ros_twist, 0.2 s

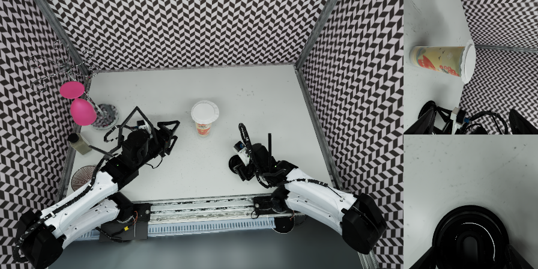R 170 -175 27, 45 34 -82, 61 -80 0, 68. L 243 87 215, 69 -66 -29, 22 -20 96, 79. Camera -146 15 927, 46 -3 -89, -6 -100 0

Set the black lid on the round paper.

right_twist: {linear: {x: 0.019, y: 0.015, z: 0.146}, angular: {x: -0.01, y: 0.02, z: 0.00}}
right_gripper: {position: 0.060}
left_twist: {linear: {x: 0.000, y: 0.000, z: 0.000}, angular: {x: 0.00, y: 0.00, z: 0.00}}
left_gripper: {position: 0.080}
